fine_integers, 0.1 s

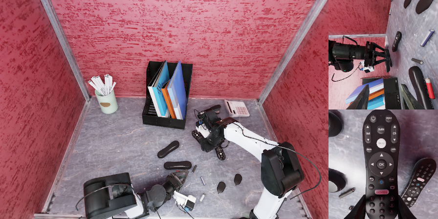R 343 -150 85, 17 7 -98, 49 -87 3, 45. L 185 -21 118, 65 -75 -13, -8 10 -99, 50. Camera -111 81 910, 65 -1 -76, -1 -100 1
34333,-15028,8476,-30083,-7851,-2890,4509,18500,-2110,11791,-7235,19302,-16992,5017

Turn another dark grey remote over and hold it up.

33183,-14720,10289,-27740,-13123,-1836,0,18500,-2113,11804,-7225,19298,-16992,4960
